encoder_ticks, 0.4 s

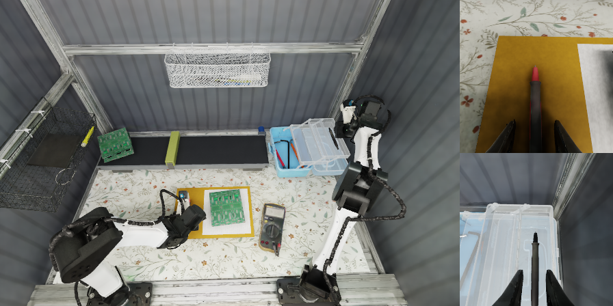R joints -28 133 127 -41 -19 -21, 569 -535 190, 72 -1 -69, 1 -100 2, 21. L joints -51 95 34 2 -35 -43, 276 113 23, 71 3 -71, 3 -100 -1, 37. Camera -118 -56 891, 63 -1 -78, -3 -100 -1
1733,3557,3494,1586,1833,1813,21,1465,3130,2435,2072,1652,1553,37

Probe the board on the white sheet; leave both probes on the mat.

1732,3570,3450,1642,1834,1812,21,1466,3131,2429,2080,1657,1550,38
